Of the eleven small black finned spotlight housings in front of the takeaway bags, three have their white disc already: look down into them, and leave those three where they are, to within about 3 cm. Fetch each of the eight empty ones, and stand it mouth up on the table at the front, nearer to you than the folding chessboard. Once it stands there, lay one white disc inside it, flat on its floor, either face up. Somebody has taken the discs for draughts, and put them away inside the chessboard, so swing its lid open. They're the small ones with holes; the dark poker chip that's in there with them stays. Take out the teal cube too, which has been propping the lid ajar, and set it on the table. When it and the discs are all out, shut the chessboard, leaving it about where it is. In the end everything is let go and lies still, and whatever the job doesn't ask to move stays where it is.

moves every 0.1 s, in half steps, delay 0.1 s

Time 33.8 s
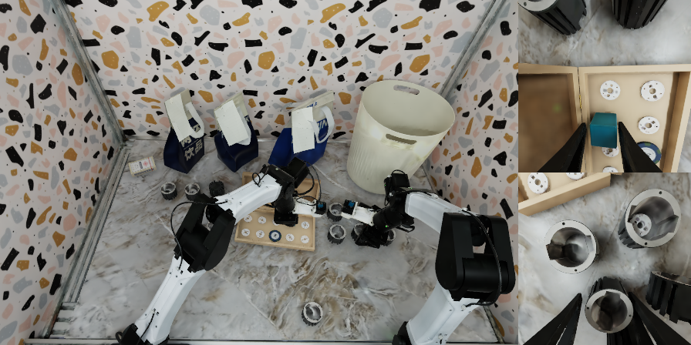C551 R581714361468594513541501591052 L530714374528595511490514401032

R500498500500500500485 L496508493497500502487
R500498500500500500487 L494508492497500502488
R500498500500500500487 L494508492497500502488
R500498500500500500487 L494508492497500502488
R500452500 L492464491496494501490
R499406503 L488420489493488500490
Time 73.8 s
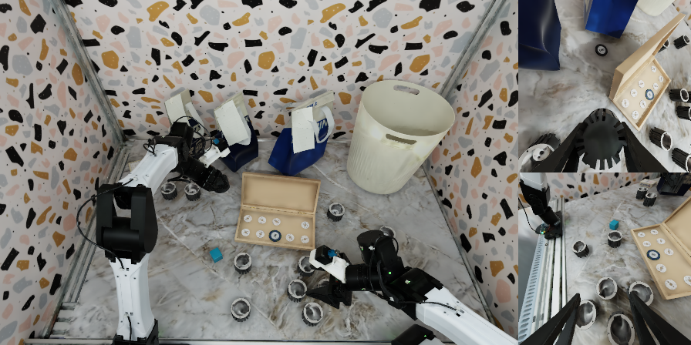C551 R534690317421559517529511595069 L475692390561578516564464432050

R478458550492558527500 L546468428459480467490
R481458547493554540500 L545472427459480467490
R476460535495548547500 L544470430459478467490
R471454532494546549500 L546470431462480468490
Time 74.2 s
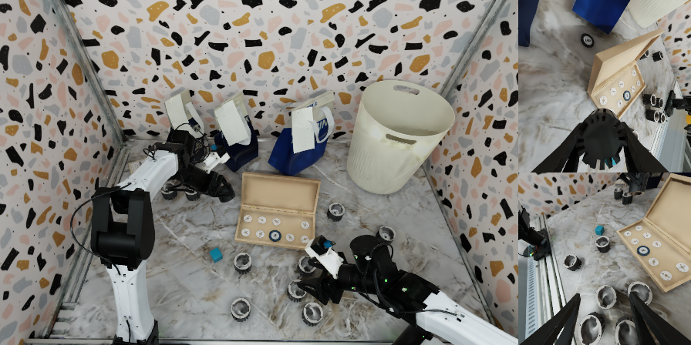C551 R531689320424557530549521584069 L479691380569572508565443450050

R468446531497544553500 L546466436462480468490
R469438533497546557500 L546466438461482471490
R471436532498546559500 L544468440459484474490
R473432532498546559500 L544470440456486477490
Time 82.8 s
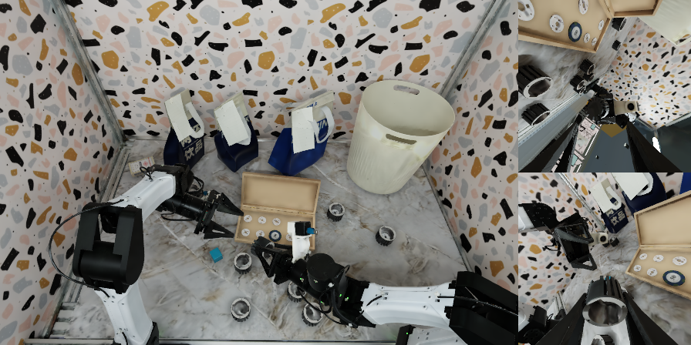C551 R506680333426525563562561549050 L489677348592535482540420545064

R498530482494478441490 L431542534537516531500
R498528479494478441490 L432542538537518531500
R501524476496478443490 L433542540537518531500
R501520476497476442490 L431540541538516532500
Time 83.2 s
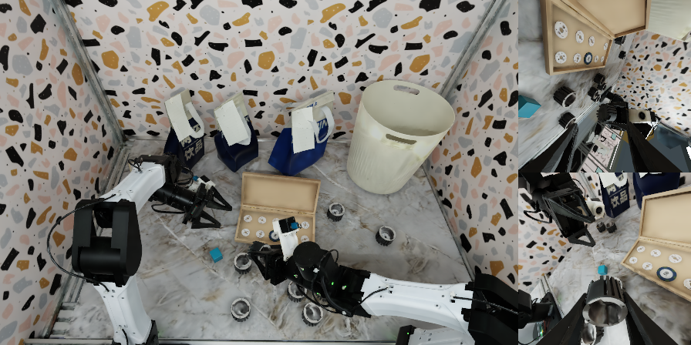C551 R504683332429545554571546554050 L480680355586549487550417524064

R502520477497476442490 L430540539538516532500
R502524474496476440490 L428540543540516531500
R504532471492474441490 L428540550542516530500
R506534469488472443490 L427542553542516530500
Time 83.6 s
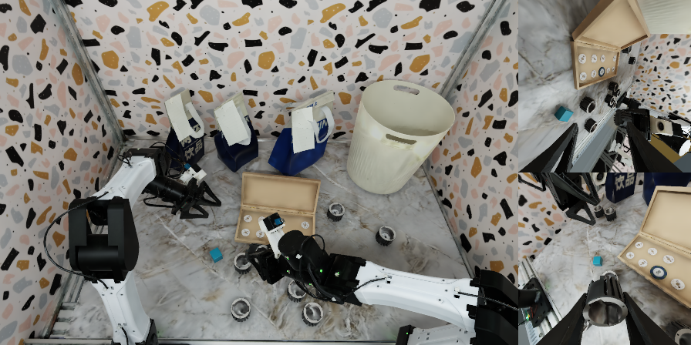C551 R502684330437561547574528561050 L471682362580560495560420502064

R509530470486470447490 L427544553539516534500
R509528470484468448490 L425542557539518537500
R509526467483466449490 L423542558534520540500
R511524466483466449490 L420542560532520544500
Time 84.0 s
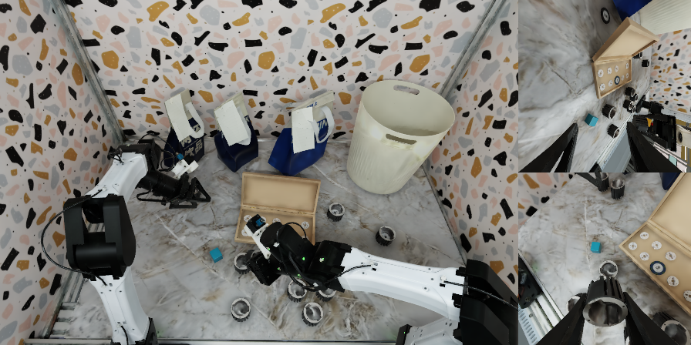C551 R501687328447577536570515570050 L462685370572570504569430481064

R513524465483466449490 L417544560528522546500
R516522463482466447490 L415544557527522547500
R516522463482466447490 L413542558525522548500
R518520459479464447490 L412542556525520548500
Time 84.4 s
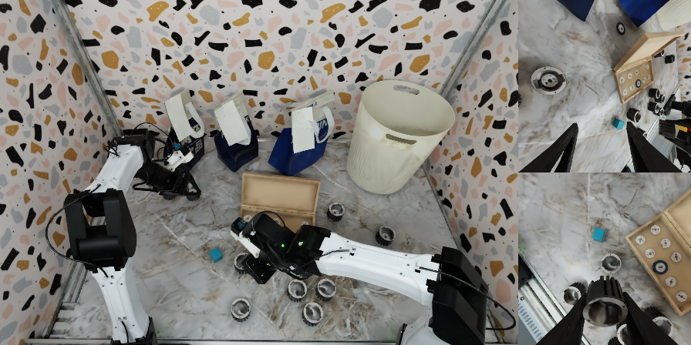C551 R499689327461589524562506579050 L453688379559580511577448464064

R523526458479464447490 L412542556525520548500
R527530461479464447490 L412542556525520548500
R531550463483472456490 L410542560528520549500
R532566465486480464490 L410540563528520549500
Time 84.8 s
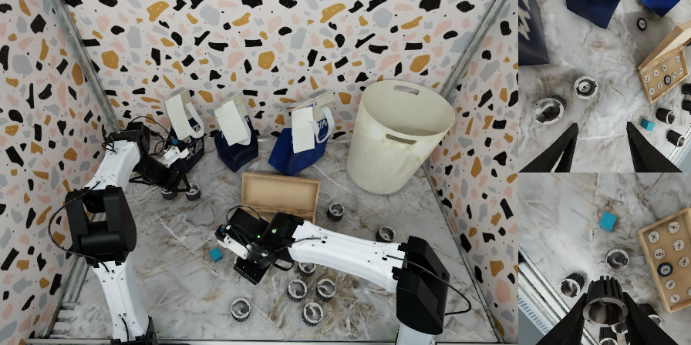C551 R497693325476596513550500587050 L443691387544588518581470450064

R531572467489488476490 L418540557526518545500
R527570472492492481490 L428538550523516542500
R520564479494494487490 L438536541520512537500
R510542486496494491490 L450534529513508530500
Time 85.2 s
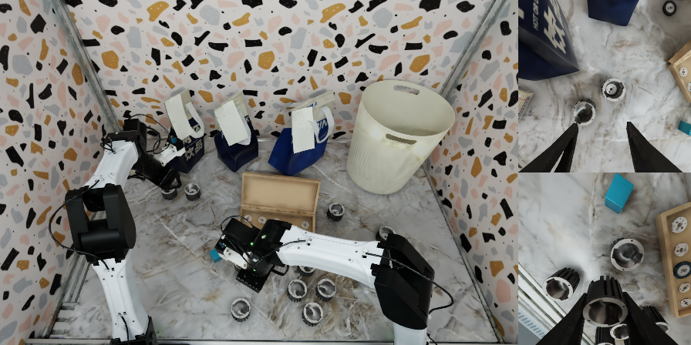C551 R500703322486599508545499589050 L434694394531591528579492439064

R507524488497496495490 L457542519504504521500
R508512487497496495490 L462542516501500516500
R512508485496496493490 L464546512499498513500
R513506484496496491490 L468552507497498509500
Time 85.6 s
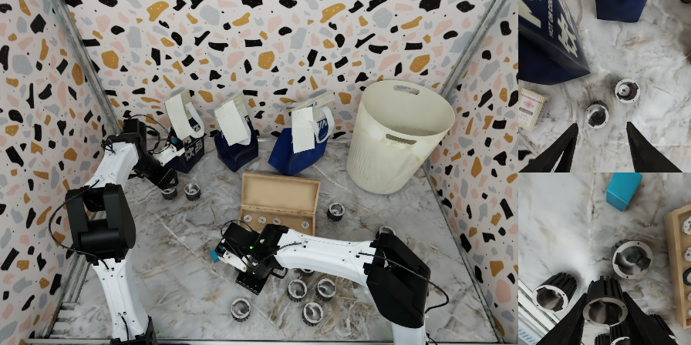C551 R499707322485598508545499590050 L431696398525591533577502436064

R515504483496496491490 L470552506495498511500
R515504483496498491490 L472550504495498511500
R516504484496498491490 L473548506497498509500
R516504487494498492490 L473544503496496508500
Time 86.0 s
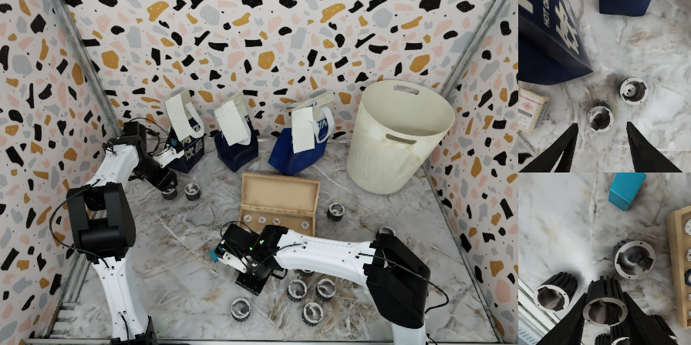C551 R499707322485599508544499590050 L430699399524591533577503436064

R512504492496500493490 L475540502494496509500
R507502496 L477536501493496507500
L477532498493496507500
L478530500494496506500
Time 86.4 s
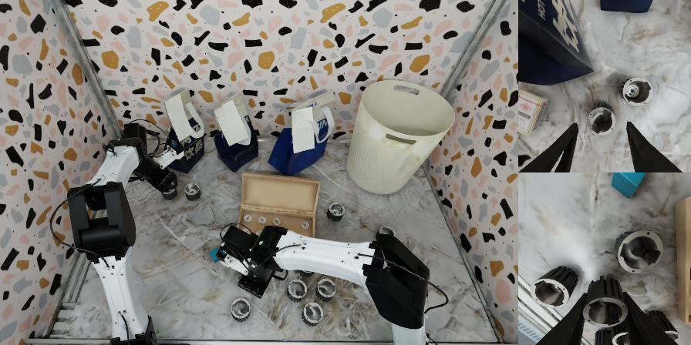C551 R502708320489599506543499590050 L430701399524591533577504436064

R495498503 L478528500496496508500
R495496503 L480524499494498506500
R495496503 L487516499496498505500
R495496503 L494508499
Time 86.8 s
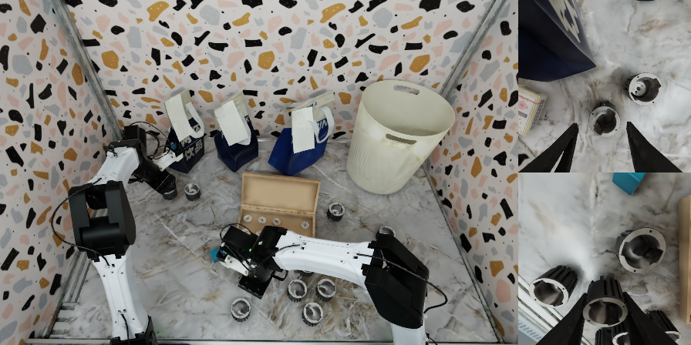C551 R502708320490599505543500590050 L428704399521592532577504437064

R495496503
R498498504 L501494502
L503494501
L503494501
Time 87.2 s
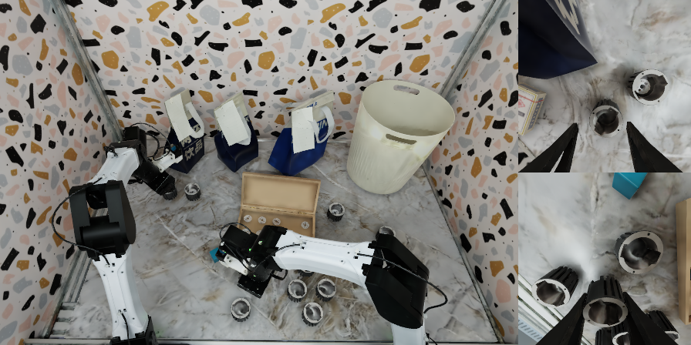C551 R501707320489599506543500590050 L427705399520593531577504437064

L503496501
L503494501
L503496501
L501496502
L501496502
L501496502
L501496502
L501496502
L500496500
L500496500
L500496500
L503496501
L503496501
R500516500501500497490 L504516499497500495500
R500530500498500494490 L509538499493500493500
R502538499497500492490 L509552499490500492500
R504538499497500492490 L508568497487500492500
R503522501 L506558498489500495500
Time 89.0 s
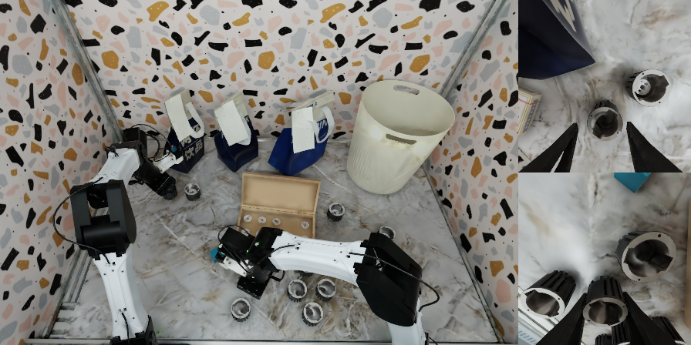C551 R501712320491600504543500590050 L427708399521593529577502437064

R500510500 L504538499495500496500
R503506501 L504520502
R503506501 L504514502
R503506501 L504516499
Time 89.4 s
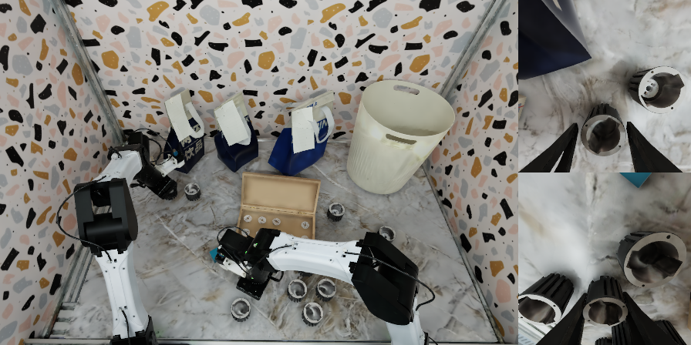C551 R501713320492600504543500590050 L427712399522594527577500436064

R503506501 L505516497
R503506501 L505516497
R503506501 L504516495
R503506501501500497516 L503516493496500498471
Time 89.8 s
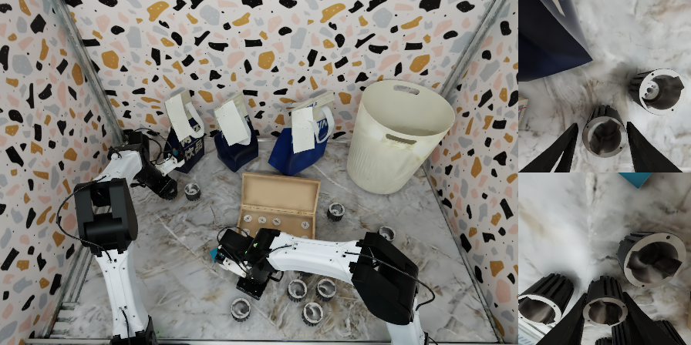C551 R501713320492600504543500590050 L428712399523593528577500436064

R503506498501500497516 L503514493496500498471
R503504498499500498512 L501508494497500499484
R505500497 L501508494497500499487
R503496498 L501508494497500499487
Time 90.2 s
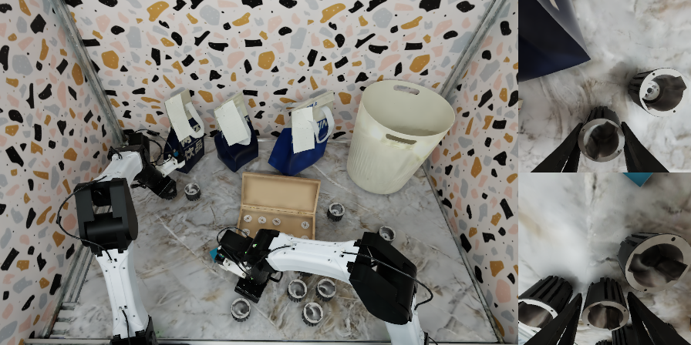C551 R501714320492600504543500590064 L428713399523593527577499436050

R503496498 L499506496497500499487
R503452498501494497500 L501462494
R504406499502488496500 L501416494
R512394514503484498500 L504388495
R522402526504484499500 L507368500
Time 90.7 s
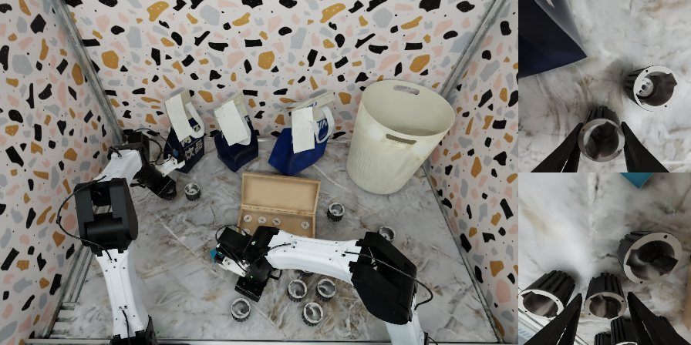C551 R500710320493600504541500591064 L428710398524594524577497436050

R540422528504484495500 L509374492
R557448546503486493478 L524396465
R563462562505486497478 L540410445506502501490
R547466548504490499488 L538424453507504500490
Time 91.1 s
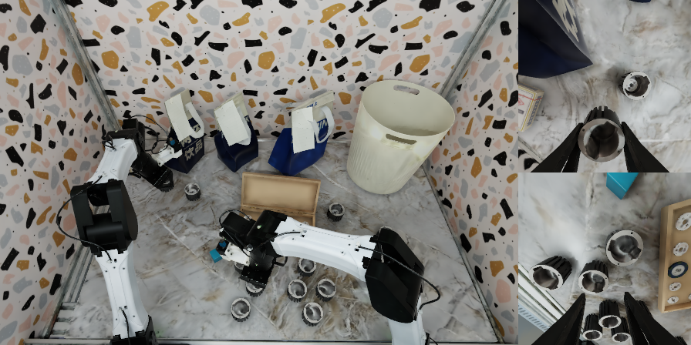C551 R505702325495600503535499594049 L429700396524594523578495437050

R549472549507488500500 L542430455513504501490
R553478547506484498500 L542440458517504503490
R561480555506482498500 L549450441516502502490
R566480567506484498500 L553444446518502502490
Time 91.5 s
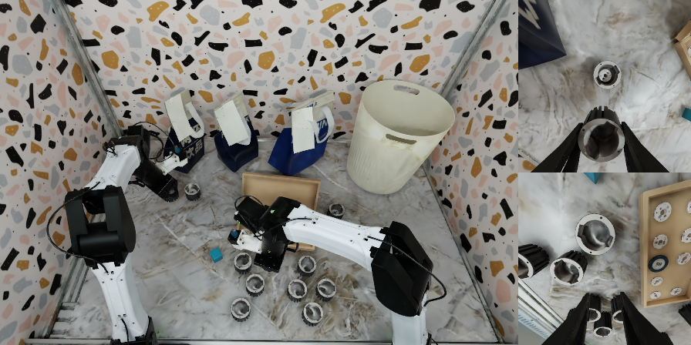C551 R512702333497600504531498595043 L436698385526595518576492436050

R565480569507482500500 L551440454524502503490
R563480566507480500500 L548442456524502503490
R560480565507478500500 L547448455521502503490
R559480567507478500500 L547452455521500503490
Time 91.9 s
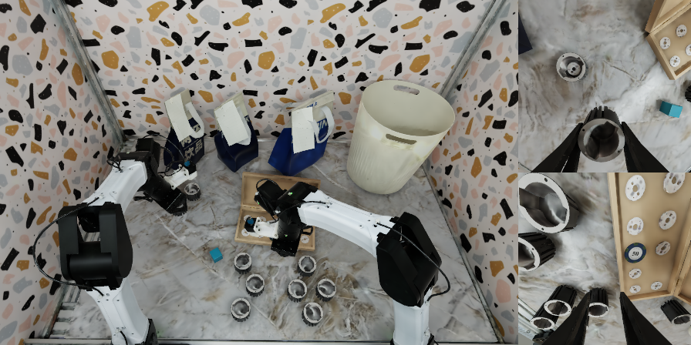C551 R523702344498600504526497596043 L445696372527594519575492434050

R559482567509478499500 L545456453521500503490
R557484568509480499500 L546458450521500503490
R552500567509480499500 L543456452519498504490
R546516565509480499500 L544458454519498504490
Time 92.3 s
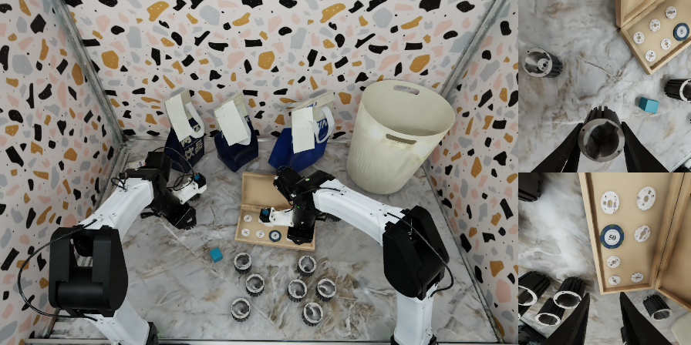C551 R533702353499600505519495598043 L453696361528594520573492433050

R533542553507484500500 L543460452519498504490
R521566539504488499500 L542464451518498502490
R508568512499490498500 L541464449518496502490
R499558498498492497500 L540466452518496502490
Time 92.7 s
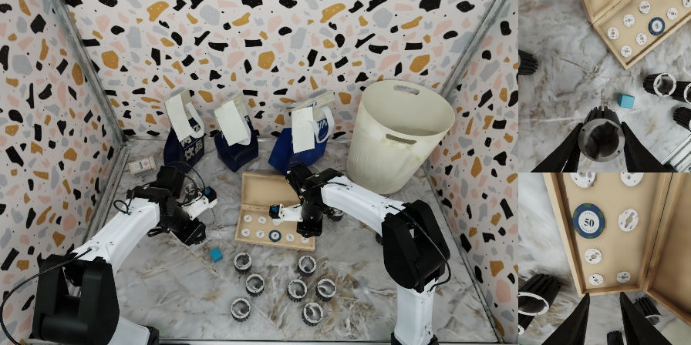C551 R539709360500600507514493599043 L461695349529593521572493431050

R494530499 L542466451518496502490
R495512503 L543468452518496502490
R495502503 L543468452517494501490
L542470451517492501490
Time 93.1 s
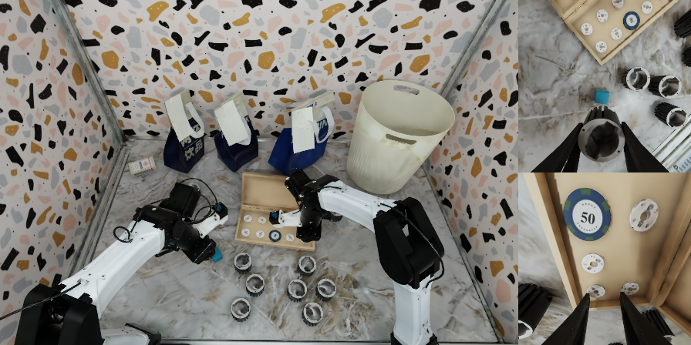C551 R539714360500600506513494599043 L470694337529593522570495429050

L540470452516492499490
L540470452518492498490
L538484456518490498490
L536498457515490497490
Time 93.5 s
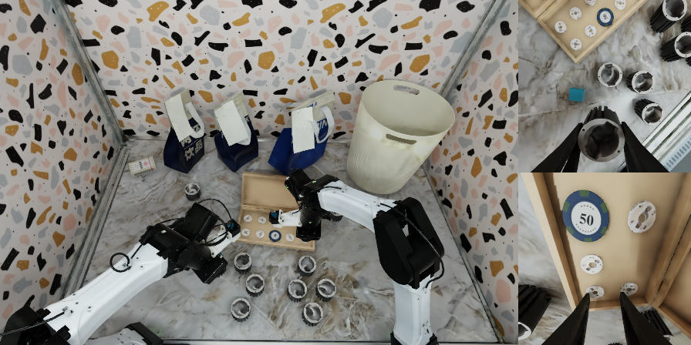C551 R539714360500600507512493599043 L478694326529593522568496427050

L524516479515488497490
L514522503517486496490
L509518521520488494490
L512498528522492493490
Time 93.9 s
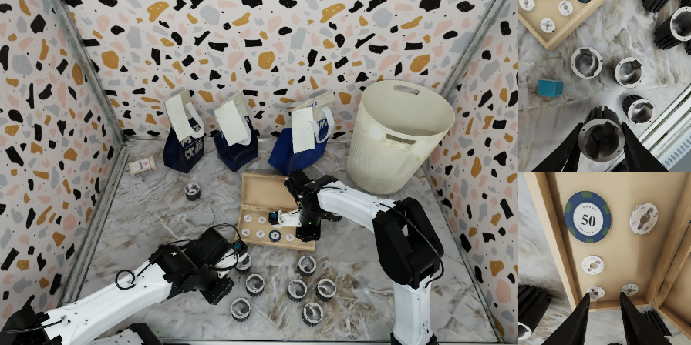C551 R539714360501600507511493599043 L481702317527594520570496428050

L514492532521494491490
L515490533521496491490
L512498528518496495490
L511496527517496496490
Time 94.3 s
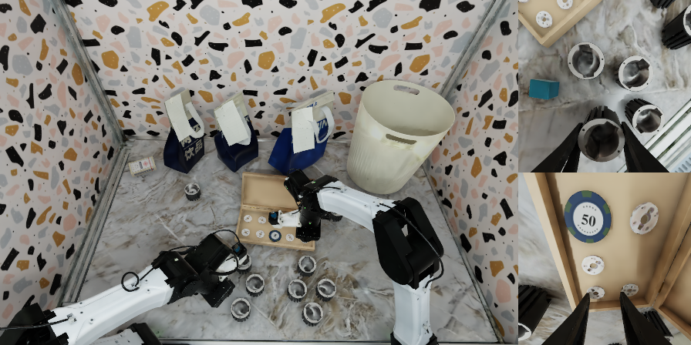C551 R539714360501600507511493599043 L481706317528593522571496430050

L511492527518498495490
L512490528517498493490
L511490527518498495490
L511490527517498496490
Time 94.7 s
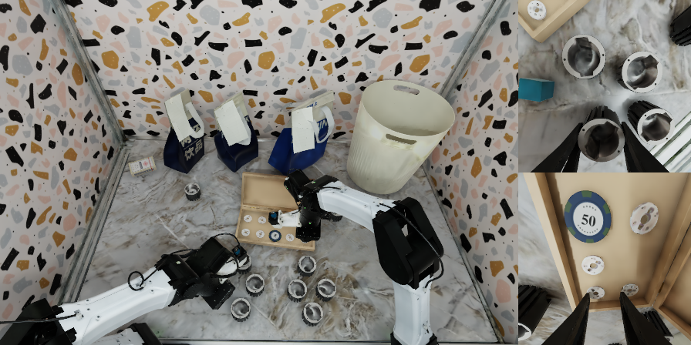C551 R539714360501600507511493599043 L481709317528593523571496430050

L511484527517498496490
L511480527517498496490
L509476525517498496490
L508476523517498496490
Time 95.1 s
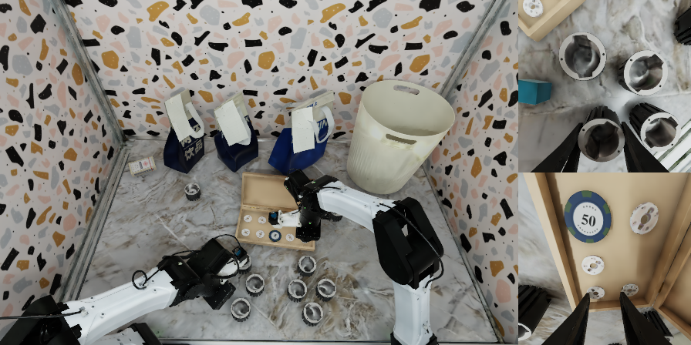C551 R539714360501600507511493599043 L481711318528593523571496430050

L508476523517498496490
L507476522517498496490
L507476522514498496490
L506480516509498496490
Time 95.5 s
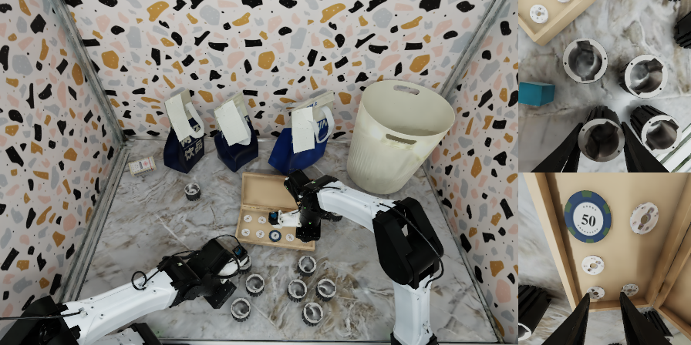C551 R539714360501600507511493599043 L481710319528592526571498430050

L505486511506500498490
L504490507
L504490507
L506490506
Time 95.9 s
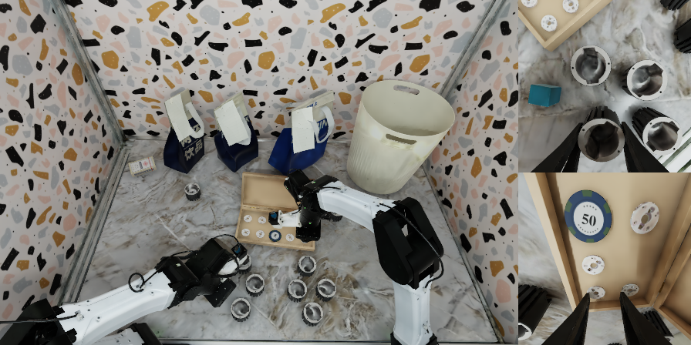C551 R539714360501600506511494599043 L481709320528592529572500431050

L505492504
L503496501
hold
hold
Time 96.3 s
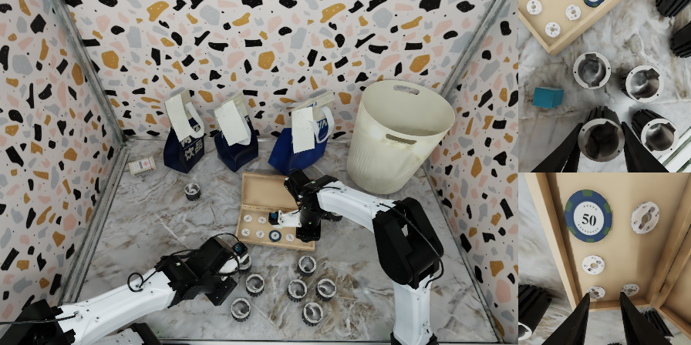C551 R539714360501600506511494599043 L482708321529591530572500431050

hold
R501504487491500501500 L501514497495500503490
R503506472484500501500 L501528497492500506490
R501506473485500503500 L501538497488500508490
R498502482491500504500 L501540497489500509490
R496506491492500503500 L501526497493500504490
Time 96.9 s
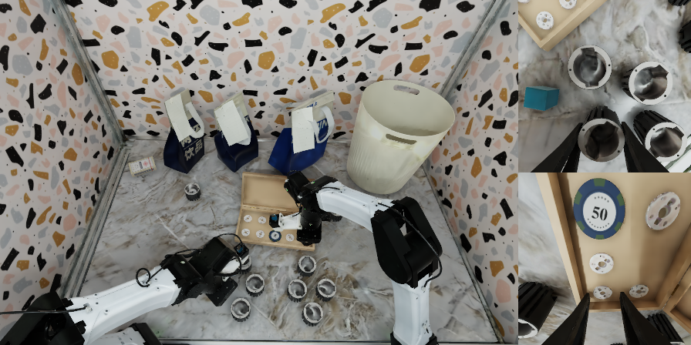C551 R540715358502600502511498599043 L482711320526593527572500431050

R497514492494500502500 L502514499
R499520491493500500500 L500508500
R499522491493500500500 L498508497
R498520494493500500500 L498510497
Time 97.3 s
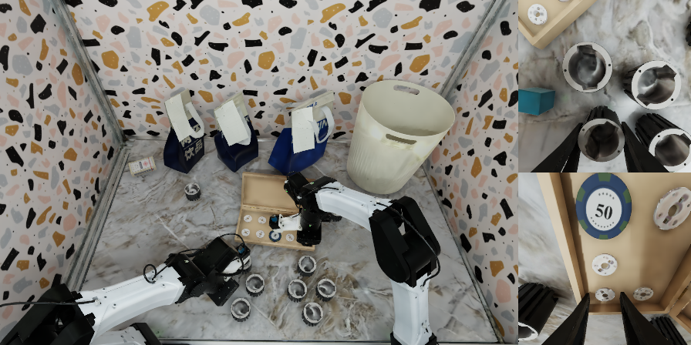C551 R540716357502600500511500599043 L482712321525593526572500430050

R498520494493500500500 L497510495
R500520493493500500500 L497510495
R498520494494500502500 L497508495
R498520494494500502500 L495508496
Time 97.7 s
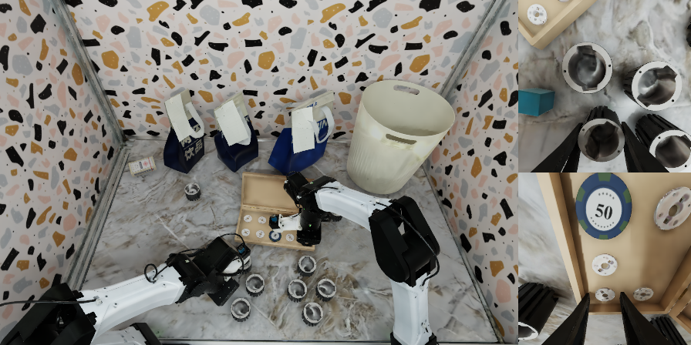C551 R540716357502600500511500599043 L482713321525593526572500430050

R500520493494500502500 L495508496
R499520491494500502472 L495506496497500502516
R498520494494500502472 L496508493497500502516
R500520493493500500485 L496506493497500502513
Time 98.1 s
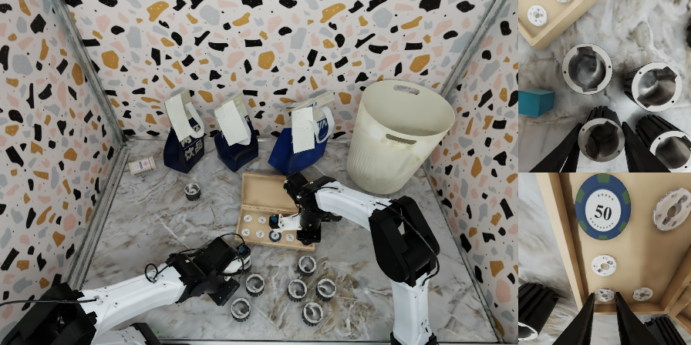C551 R540716357502600500511500599027 L483713321525593526572500430058

R501520490493500500492 L496504493
R499520491493500500492 L495502496
R501520490493500500492 L497502495
R500476493494500502490 L497466495497516507500
R498430494497500502490 L495428496497530514500
R512404485 L501408516499542517500
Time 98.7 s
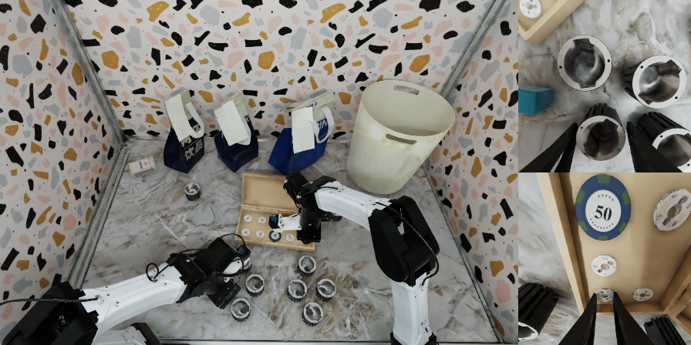C551 R540716357503600498511501599023 L482712320523594523570501428065

R523386480502500506490 L505406533501548519500
R543406460504500507490 L502448547497548524477
R555428446506500508490 L502486554493548526477
R559460430504500507490 L507504565492548524487
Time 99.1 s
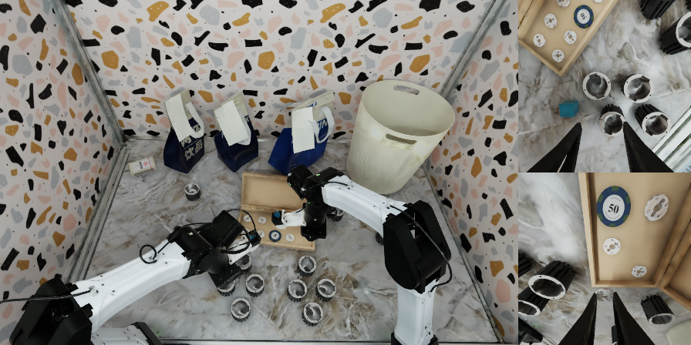C551 R543705353502600498510502599023 L485699328521596521554506416049

R550476428504500507490 L513502573496548519500
R516480430508498509490 L520494580499550517500
R490478435512498511490 L521494582500550514500
R458476441513500513490 L521496582498548516500
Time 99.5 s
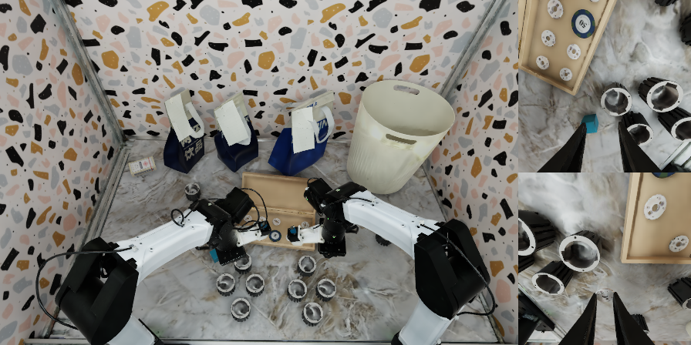C551 R552704339504600496510504599023 L487701340514598514535509407042

R442478442513502513490 L516498581498546518500
R432480449512506514490 L514500579496546519500
R433482451511510512490 L512500579497548521500
R432482452509510513490 L506514573497548521500
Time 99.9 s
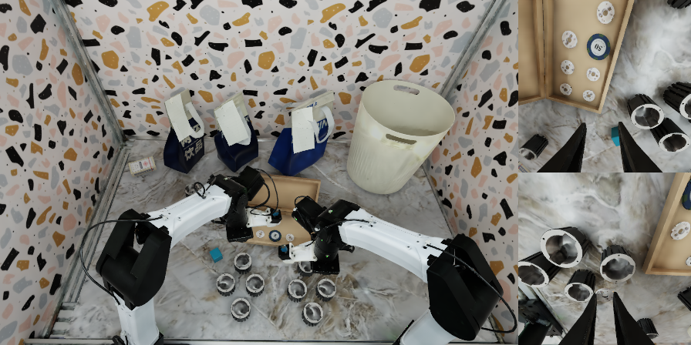C551 R544703328502600499505501600023 L492701355510599511514510401042

R434482455509512513490 L501524562496544522500
R451480470509512513490 L494524538496534519500
R462488479508512512490 L490532521496522515500
R469496487508512512490 L489532512497514509500
